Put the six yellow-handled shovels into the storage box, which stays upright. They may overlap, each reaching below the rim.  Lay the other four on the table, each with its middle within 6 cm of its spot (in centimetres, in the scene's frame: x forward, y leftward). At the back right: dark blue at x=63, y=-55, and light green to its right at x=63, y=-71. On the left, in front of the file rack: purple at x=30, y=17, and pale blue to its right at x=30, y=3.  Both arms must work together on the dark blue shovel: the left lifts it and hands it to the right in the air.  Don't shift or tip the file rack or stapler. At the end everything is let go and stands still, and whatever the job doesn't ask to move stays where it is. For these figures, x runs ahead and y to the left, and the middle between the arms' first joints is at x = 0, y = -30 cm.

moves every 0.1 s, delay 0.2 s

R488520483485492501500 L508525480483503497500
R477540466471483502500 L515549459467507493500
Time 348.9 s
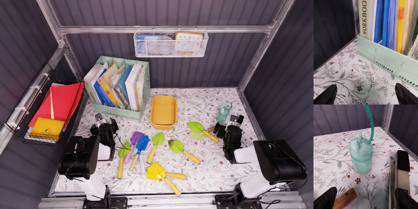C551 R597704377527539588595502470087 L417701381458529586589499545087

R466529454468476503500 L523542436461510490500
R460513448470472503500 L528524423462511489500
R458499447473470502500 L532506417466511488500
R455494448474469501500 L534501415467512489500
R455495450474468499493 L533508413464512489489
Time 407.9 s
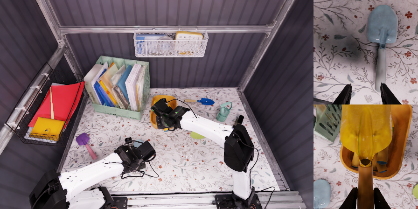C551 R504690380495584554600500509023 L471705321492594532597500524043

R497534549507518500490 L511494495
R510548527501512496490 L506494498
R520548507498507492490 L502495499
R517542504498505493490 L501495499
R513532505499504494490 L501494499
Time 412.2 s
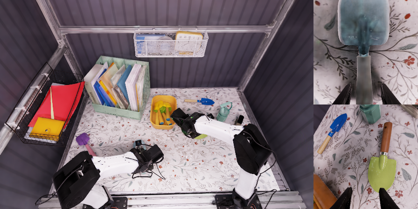C551 R555700370545574549540533414040 L476721325492594532598501521023

R524499488506510500500 L485487488494500507478
R517496492504506500500 L489473490495500505478
R512494494503504500500 L495460495498500502490
R508493495503502499500 L504456503502500498490
R507493495 L509458508504499495490
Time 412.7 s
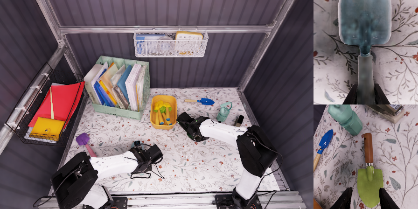C551 R562703367550573547528538412040 L474717323489595528598506521023

R507494495 L505472506503499497490
R507494495 L502483503
R506495495 L500489501
R504497497 L501489502
R502499498 L502489503503499499490
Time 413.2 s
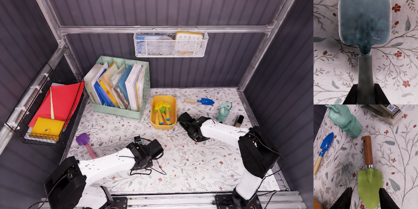C551 R563701366551572548527540412040 L476709324491595530598503521023

L503489504503499498490
L503489504503499498490
L503491504503499498490
L501496502
hold
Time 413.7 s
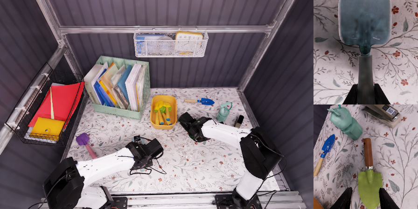C551 R564701366551571548527540412040 L476707325493595531598500521023

hold
hold
hold
hold
hold
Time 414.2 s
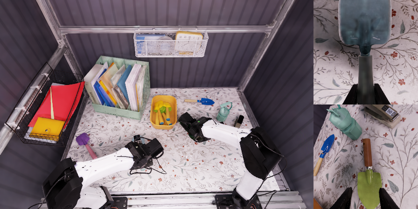C551 R564701366551571548527540412040 L476707325493595532598500522023

hold
R498505514503494503500 L494501503499506501490
R496509529506487504500 L489502507499511501490
R511520530504488503500 L472503514499512501490
R522526527503490503500 L458506517498511500490
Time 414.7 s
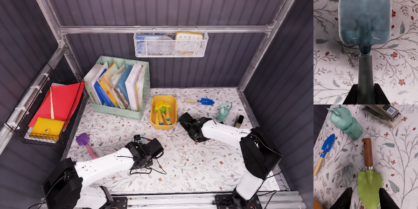C551 R566704368550570551531540414040 L474706327493594533598501518023

R521525524502493503500 L447507521499509499490
R515523523502494503500 L445507523499509498490
R505517525503494504500 L444506528502507498490
R502520522502495503500 L444504532504505498490
R503523515499496502500 L449509532505502498490
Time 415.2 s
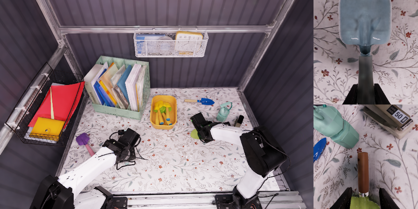C551 R577712374549570551532540414040 L450707335490594532597502523023

R504522511498497502500 L452513531507499498490
R501515508499497502500 L474527518503502498490
R497510506499497502500 L493537507499506497490
R494507505500497502500 L507534501498508497490
R494507505500497502500 L507527500498506496490
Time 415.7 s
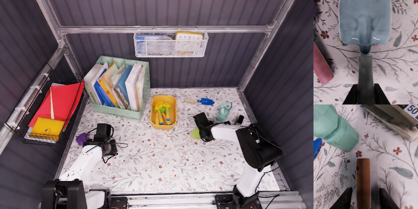C551 R580717376549571551534539414040 L430714341486594531595503531023

R494507505500497502500 L506515504501504497490
R495507504500498502500 L505508506502504497490
R495506503500498502460 L505505505502503497490
R497504502500499502460 L505505504502503497490
R498502501500499501478 L505505503501503497490
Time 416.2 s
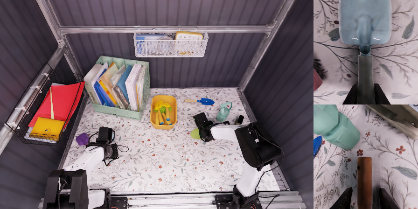C551 R579718377548571552534539415023 L431719340488595529596504528023

R499502500500500501478 L505505503501503497490
R500501499499500500478 L504505502501502497490
R503496493496500499490 L503504502500502498521
R505490487492500497490 L502502501500501498521
R504476490494500498490 L501500501500500499519
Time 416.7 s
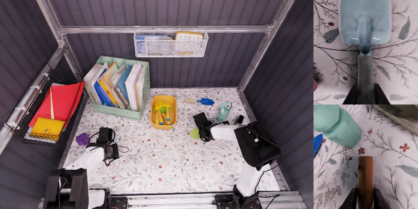C551 R579718378546571552535540415023 L432721340491595531597501526024

R502461495497500499490
R499453503502500501490
R497448511507500502490
R498461509506500502490
R499474505504501501490
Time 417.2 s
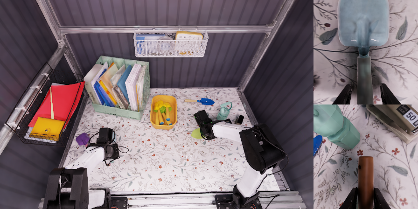C551 R579710376547573549536536414023 L433721341491595531597501525042

R500483502
R500484503503501500490
R500483505504501501490
R500483506505501501490
R500484506505501501490
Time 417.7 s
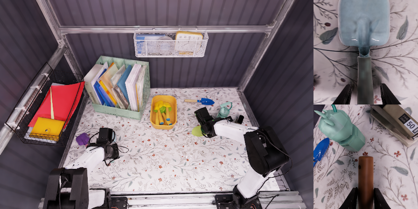C551 R579708376547574549536535413023 L433721340491595531597501526042

R500487504504501500490
R500492502
R501497500
R502500499
R503500500
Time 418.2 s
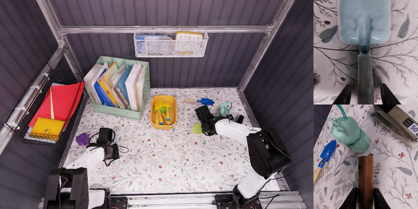C551 R578704378546572552535539415023 L433721340491595530597501526042

hold
hold
hold
hold
hold
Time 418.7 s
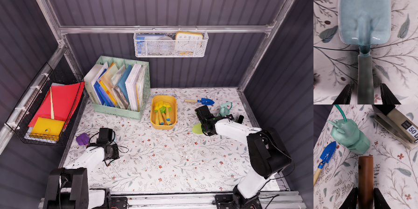C551 R579704378547572552535539415023 L433721340491595530597501526042

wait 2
R502498482500508496490 L500493484493500500500
R504496465501517491490 L501487467486500500500
R479489462501510485490 L501465470490500500500
R453481467501499481490 L502447478496500500500
R429469494502483484490 L503444484501500500500
R421463514502473487490 L504450484502500500500
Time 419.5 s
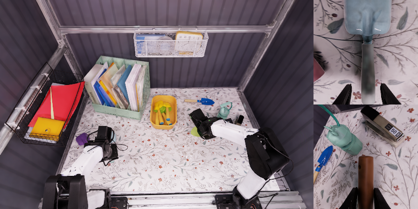C551 R567699370555564553536539415023 L433708337491596528596501527042

R450454531500470490490 L505469481499501501500
R476450542498467491490 L504481482498501501500
R498451547495466492490 L502492487
R503447552495463496490 L500497491
R497444556496460498490 L500499495
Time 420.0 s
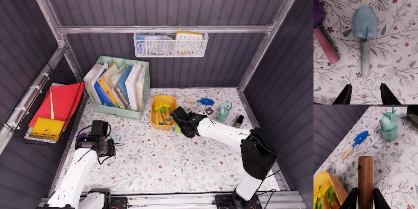C551 R553684380541559569563537431023 L434695334492595532596499526042

R490445557498457500490 L499499497
R490445561501457501490 L499498499
R492445564503458501490 L499498499
R506454570506464500490
R518468572508469499490
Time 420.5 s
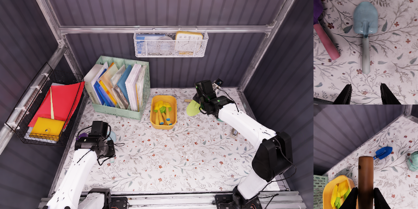C551 R561656406510557581584539462023 L434695332492595530596500526042

R533493564507476498490
R541505560507481498490
R544516552507485499490
R545518549509487500490
R547521546509489500490
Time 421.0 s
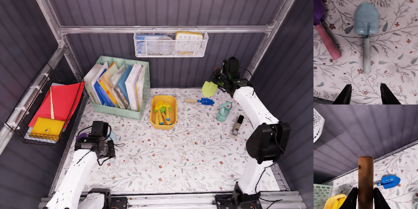C551 R582655428500554584589539475023 L434695332491595530596501526042

R549521546510490500490
R549520546510490500490
R549522545509490500490
R547526543508489500490
R545531540507488499490
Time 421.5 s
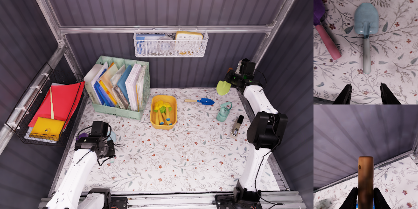C551 R609668442500552586589540476023 L434695332491595530596501526042

R527545528501485500490
R511558516496483501490
R488568500489481503490
R472572491486479504490
R465568489486479504490
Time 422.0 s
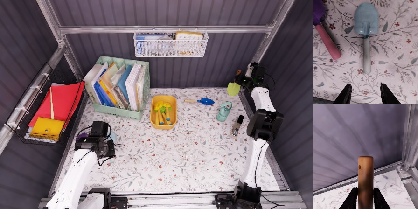C551 R628686451495554584590539480023 L434695332491595530596501526042

R466567489487480504490
R469567492489483504490
R471565495491486504490
R476553496494488504490
R478543496496490504490
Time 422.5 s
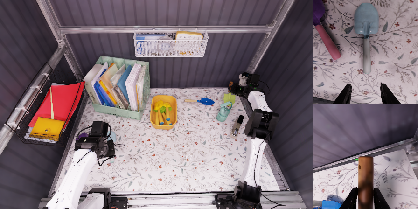C551 R622706447483566573592538487023 L434695332491595530596501526042

R481531496498492504490
R484523498499493504490
R484517501500493504490
R485511503502493504490
R485511503502493504521
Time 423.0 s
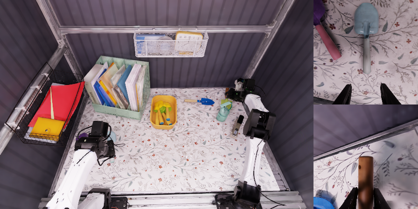C551 R620714445481570569592538487023 L434695332491595530596501526042

R485511503502493504521
R487511502501494503518
R489510501500495502500
R493507500499497502500
R498502500
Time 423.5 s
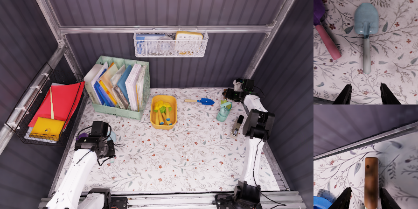C551 R617716446476568569591541492042 L434695332491595530596501526042

R501497500
R503494501
R503495500
R503495500
R503498499
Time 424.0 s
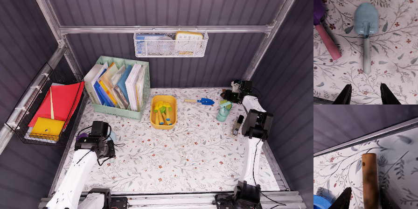C551 R616717447474568569591542494042 L434695332491595530596501526043

R503499498
R503499499
R502498499
R501498500
R501498500
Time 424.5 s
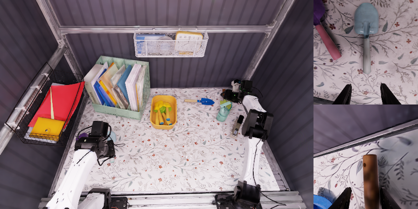C551 R616717446473568568591542493042 L434695332491595530596501526043

R501498500
R501498500
R501498501
R501498501
R501498500
R500498500
R500498500
R500498500
R501498500
hold
R500498500
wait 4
R506494495498501495500
R512489489496501491500
R517465484497502488500
